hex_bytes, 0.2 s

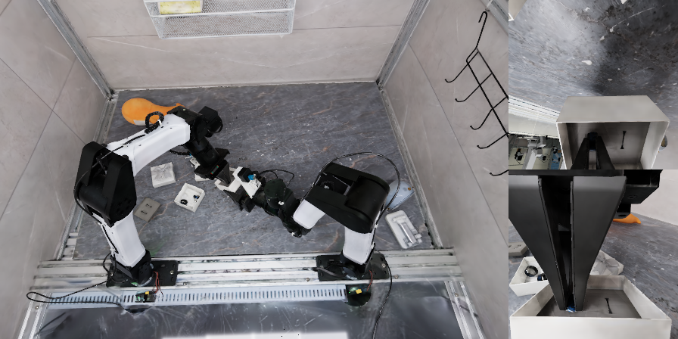R -79 750 368, -81 22 55, 56 0 83, 69. L -101 726 367, 44 85 -31, 57 1 82, 7. Camera 829, -2 87 49, 100 2 0

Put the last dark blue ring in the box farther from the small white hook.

7FB7FF8028037FE7F851E80D7FE7537FE8007F8FDF
